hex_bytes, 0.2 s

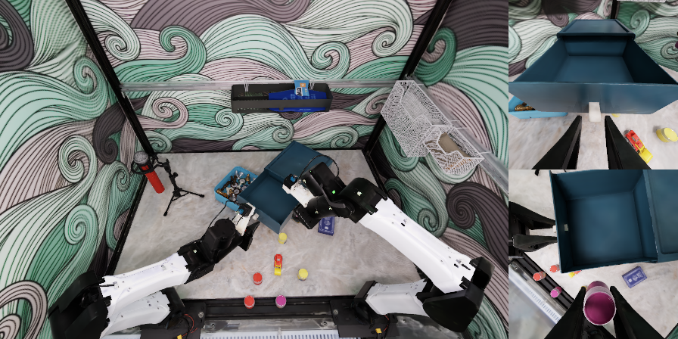R 131 620 358, -33 88 35, 73 0 69, 33. L -13 698 372, 58 38 72, 78 -1 -63, 31. Camera 871, -1 76 65, 100 1 0

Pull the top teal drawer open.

9298028BC7FC7ED802FFF8058037FB8017F1806A6F
